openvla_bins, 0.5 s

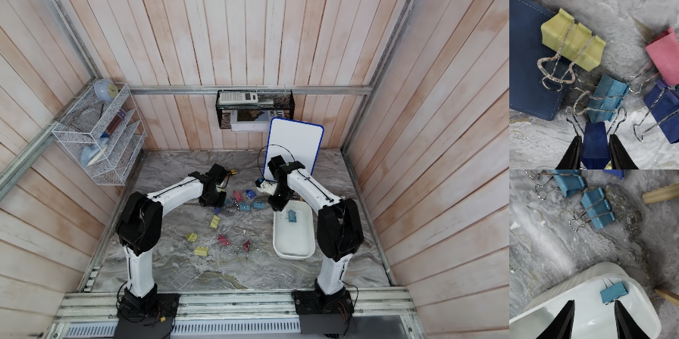R 95 148 897, -9 59 80, 58 -63 52, 43. L -168 153 967, 4 44 90, 98 15 -12, 25. Camera 895, 0 -63 -78

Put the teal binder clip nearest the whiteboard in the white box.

104 124 134 136 182 203 120 127 116 111 128 128 127 0
